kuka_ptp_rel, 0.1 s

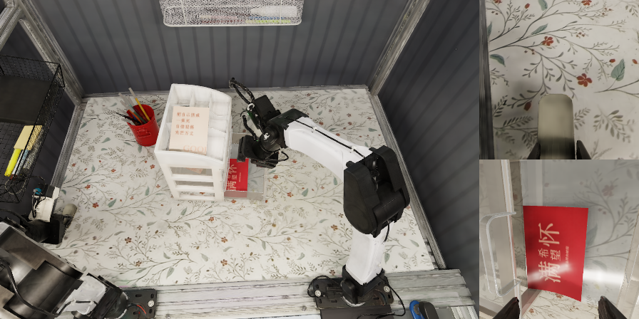R joints 29 109 86 -47 -12 39, 360 -57 107, 17 35 -92, -10 -93 -37, 58. L joints 57 80 38 -31 35 62, 223 473 67, 62 -10 -78, -19 -98 -2, 28. Camera -94 -2 851, 53 -3 -85, -5 -100 0

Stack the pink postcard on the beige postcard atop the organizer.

R: PTP_REL {A1 0.03, A2 0.10, A3 -0.07, A4 0.12, A5 0.05, A6 -0.08}
L: GRIP(0.0)
